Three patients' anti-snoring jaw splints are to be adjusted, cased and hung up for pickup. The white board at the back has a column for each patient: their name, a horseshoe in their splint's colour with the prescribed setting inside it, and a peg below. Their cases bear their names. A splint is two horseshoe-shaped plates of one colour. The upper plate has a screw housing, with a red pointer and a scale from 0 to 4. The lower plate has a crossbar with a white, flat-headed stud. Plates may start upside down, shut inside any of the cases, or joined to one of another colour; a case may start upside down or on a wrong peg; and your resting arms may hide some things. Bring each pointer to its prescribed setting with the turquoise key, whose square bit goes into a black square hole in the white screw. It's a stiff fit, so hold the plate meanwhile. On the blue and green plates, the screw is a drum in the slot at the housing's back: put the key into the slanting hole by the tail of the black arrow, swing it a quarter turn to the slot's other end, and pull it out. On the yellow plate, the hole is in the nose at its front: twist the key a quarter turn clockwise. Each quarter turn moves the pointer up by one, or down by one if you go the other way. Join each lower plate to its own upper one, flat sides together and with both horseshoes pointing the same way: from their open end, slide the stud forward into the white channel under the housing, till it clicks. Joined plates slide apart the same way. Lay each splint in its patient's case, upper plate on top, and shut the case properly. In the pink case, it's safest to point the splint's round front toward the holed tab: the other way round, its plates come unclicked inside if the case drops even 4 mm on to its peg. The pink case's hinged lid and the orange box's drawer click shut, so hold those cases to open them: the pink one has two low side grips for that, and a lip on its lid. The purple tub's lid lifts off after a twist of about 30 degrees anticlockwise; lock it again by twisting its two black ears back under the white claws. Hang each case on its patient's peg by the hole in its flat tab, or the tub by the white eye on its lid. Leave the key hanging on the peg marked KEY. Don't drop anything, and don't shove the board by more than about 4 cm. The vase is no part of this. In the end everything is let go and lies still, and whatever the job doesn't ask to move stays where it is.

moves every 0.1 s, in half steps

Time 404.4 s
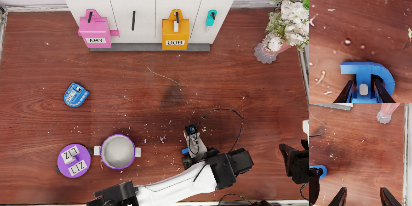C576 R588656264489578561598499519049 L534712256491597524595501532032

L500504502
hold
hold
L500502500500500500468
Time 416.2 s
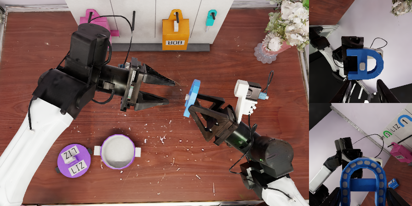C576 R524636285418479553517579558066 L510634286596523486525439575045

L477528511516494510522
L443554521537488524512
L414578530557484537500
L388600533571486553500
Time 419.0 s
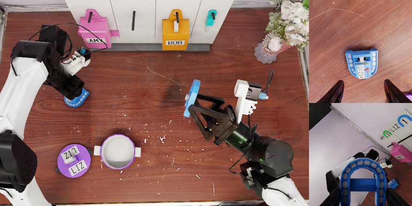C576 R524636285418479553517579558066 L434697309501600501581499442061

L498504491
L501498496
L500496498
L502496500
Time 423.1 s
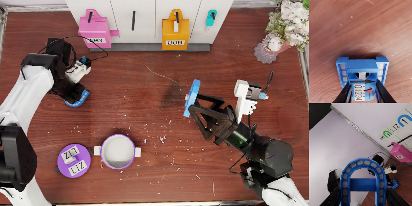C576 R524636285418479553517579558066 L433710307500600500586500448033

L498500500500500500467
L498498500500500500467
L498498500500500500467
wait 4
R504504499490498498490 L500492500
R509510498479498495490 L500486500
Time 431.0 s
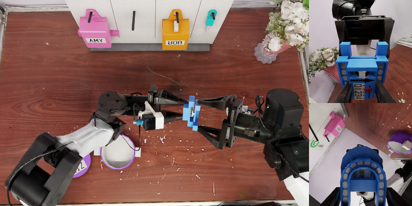C576 R531658281413540528498556417066 L524662286599488491499556417033

R511516515499500489500 L503472480512508495490
R511514515497500489500 L503470478514508493490
R513516516497500489500 L503468478514508493490
R516520519497506489500 L505464470517510492490
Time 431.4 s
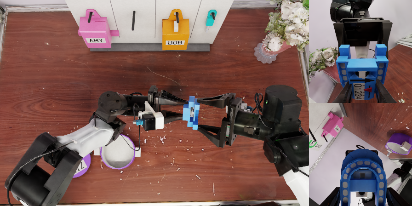C576 R531658281413541526501556417066 L524662286599488491499556417033

R521524522497510487500 L505460464518514492490
R526528527497516487500 L505456458521516491490
R531532533497520487500 L506452452525518490490
R529538530495520486500 L506448454526518488490
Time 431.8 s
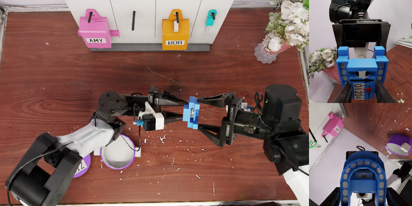C576 R531659282413541527502556417066 L524662285599488490499556417033

R532544529493520486500 L504442453528516487490
R531550524491520485500 L503438457529514485490
R529556522487520484500 L501432463531512483490
R530560518484520483500 L500426467531510483490
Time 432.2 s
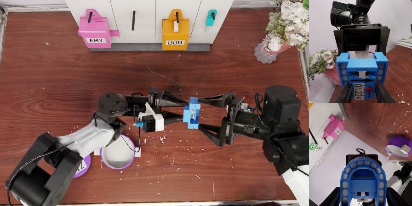C576 R532660282413541528500556417067 L524662285599487489499557418033

R526556511483516487500 L498428477529506483490
R521546507486512490500 L498438483524504486490
R515534506487510493500 L499450487519502488490
R511524505491506494500 L499460489515502491490
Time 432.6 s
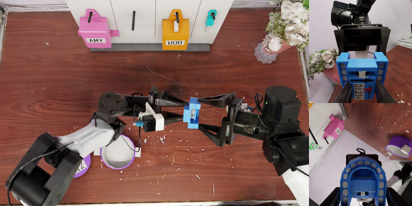C576 R532660282413541528500557418067 L524662285599487489498557418033

R509516504493504496500 L500468492512502493490
R509512504495504497500 L500474494510502494490
R507506504496502499500 L500480494507500496490
R507504506 L499484496507500498490
R505500505498500500500 L500490498504500499490
R503494505500498500500 L500496498502500500490
R501488504501498502500 L500500500498500501490
R501488504
R501488504
R501488502
R501488502
R501488504
R501488502
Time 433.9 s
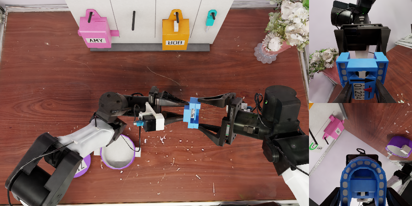C576 R532661283413541528500556417067 L524662285599487490499557418033

R501488502
R500488500
R498488500
R498490500
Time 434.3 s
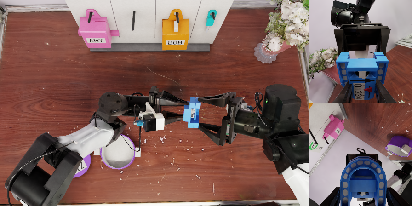C576 R532660283413541527500556417067 L524662285599487490499557418033

R500492500
R500494500
R498494500
R498496500
R501502502500500498500 L501498496502502499490
R507508506499504496500 L500492492505502497490
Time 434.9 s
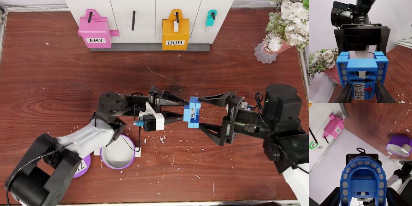C576 R532660283413540527501556417067 L524661285599487490499557418033

R512520509496508493500 L500478484512506495490
R517532513495512488500 L500466477517508492490
R522544518491516485500 L500454469523510489490
R529556522488520481500 L500442461528514487490
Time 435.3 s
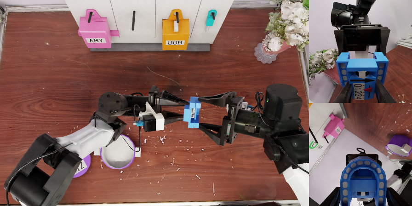C576 R532659283413540527501556417066 L524661285599487490499557418033

R533562525487522478500 L500436459533514484490
R535568525485524478500 L500430452535516482490
R533568525485524478500 L499430454535516482490
R533566525487522478500 L499432454535516484490
R526554521488518481500 L499446463528512487490
R520544518491514485500 L499458471521510489490
R521544516491514485500 L499458471521510489490
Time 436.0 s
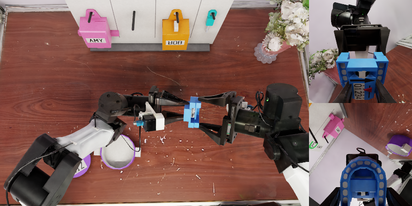C576 R532659283412540527501556417066 L524661285599487490499557418033

R515534514495512488500 L500468477518508492490
R512528511496508491500 L501476482514506493490
R510522509498508493500 L500482485512506495490
R508520508498506493500 L499486487509504496490
R506516508499506496500 L501490490507504498490
R502512507501504496500 L500496494504502499490
R501508504500502498500 L501500496502502500490
R499504504502500500500 L500506500500500500490
R499502504 L500506500
R499504504 L500506500
R499504504 L500506500
R501504504 L500506500
R501504504 L500506500
R501504504 L500506500
R499504504 L500506500
R499504504 L500506498
R500504502 L500506498
R501504502 L500506498
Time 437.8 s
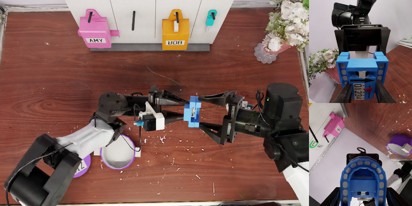C576 R532659283412539527501557418066 L524661285599487491500557418033

R501506502 L500508498
R501506502 L500506498
R501504502 L500506498
R501502502 L500504498
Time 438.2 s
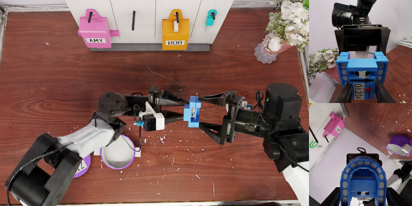C576 R532660283412539527501557418066 L524661285599487491500557418033

L501504496
L500504498
L500504498
R501502502500502498524 L500504498
R501502502500502498524 L500502498
R502504499499502498514
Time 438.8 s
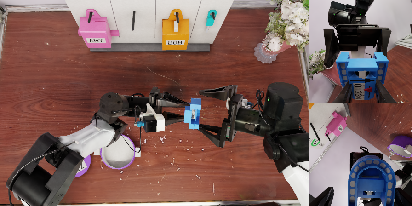C576 R532659284412538528500559420090 L525662284599487489498557418033

R503510495493502496500 L497496505
R503510495493502496500 L497496505
R501510494492502498500 L497496505
R501508494494500499500 L497496505
R501508494494500499500 L497496503
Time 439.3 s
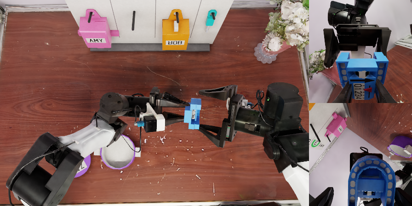C576 R532659284412539528500559419090 L525663284599488489498557418033

R513502491 L497494505
R524496488 L497494505
R544482480 L497494505
R558466474 L497494505
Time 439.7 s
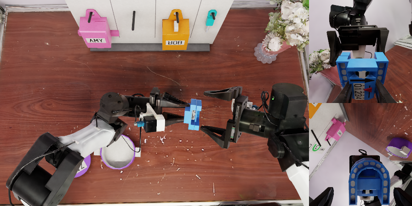C576 R535660284413541528499556417090 L525663284599488488497556417033

R549462469503494503500 L489496501493492504490
R534468465503490503500 L483498496486488507490
R510482468501488504500 L457504481462476521490
R501486473499490504500 L438500470445464531490
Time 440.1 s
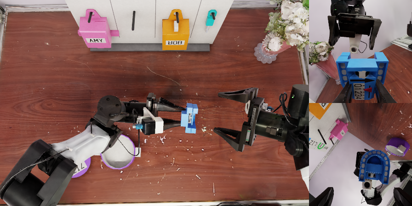C576 R543656282414542529499557418090 L521665280600494494497545411033

R497488481501492504500 L417506460430452548490
R497488487501494504500 L410518463420444562490
R496486491503494505500 L402546463414440579490
R498484493503496505500 L395580457408440592490
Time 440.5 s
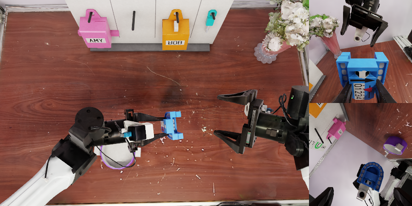C576 R543656280413542528501556417090 L508660273597519517514517402033

R498486493503496505500 L387604449406440608490
R499492496 L376598435410444617490
R499496496 L366588427420450628490
L352586425427456634490
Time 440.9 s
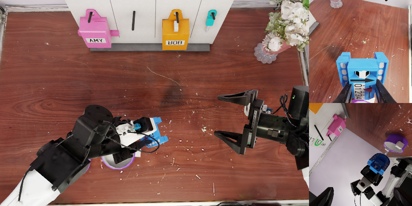C576 R542655280412540527501557418090 L496669268570568522535494407033

L347594428434464636490
L346606434439472635490
L368598442453482610490
L394576454469490583490
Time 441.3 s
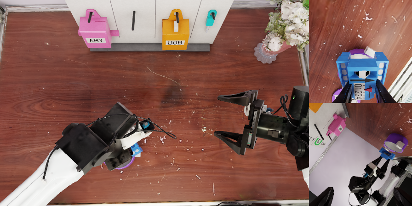C576 R542655280412540527501557418090 L481683262521598505549493413033

L431544470485494550490
L461528484493496527490
L476518488496498516490
L484514490495498511490
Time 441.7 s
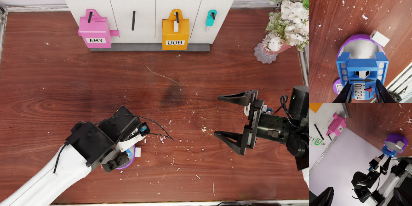C576 R542655280412540527501557418090 L474688259504600500551498414033

L490508491496498507490
L492508492496498507490
L492508492496498507490
L492508492496498507490
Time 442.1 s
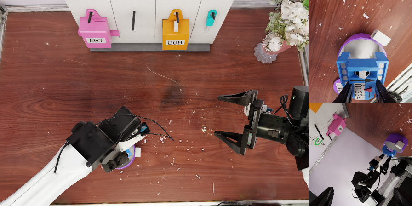C576 R542655280412540527501557418090 L473688259503600500552499414033

L494506492495500505490
L494504492495500505490
L493502494
L497500495
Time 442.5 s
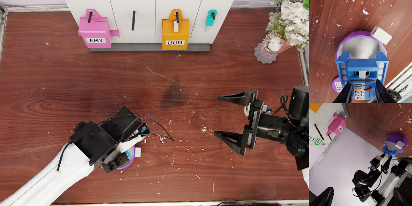C576 R542655280412540527501557418090 L473689258501600498552498415033

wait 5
L501498502
L501500504
L503502505502504499490
L502504507502506499490
L502506509502506499490
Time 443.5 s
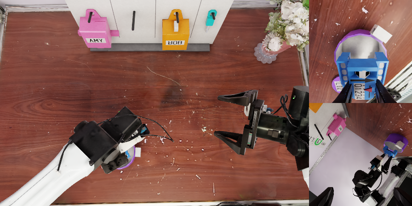C576 R542655280412540527501557418090 L472689258500600498552498414033

L502508509502508499490
L502510509500508498490
L502510509500506498490
L500510506
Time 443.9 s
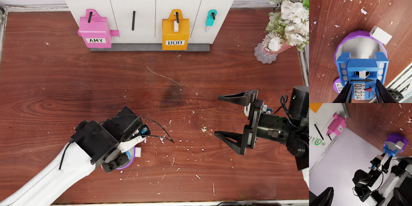C576 R542655280412540527501557418090 L473690258500600498549498413033

L500508506
L499506504
L499506504
L499506504
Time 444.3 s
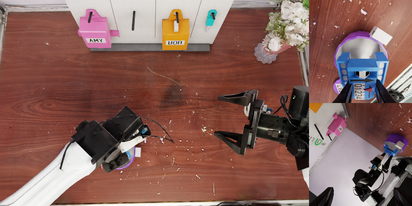C576 R542655280412540527501557418090 L473690258500600498548498413033

L499504504
L501500504
hold
hold
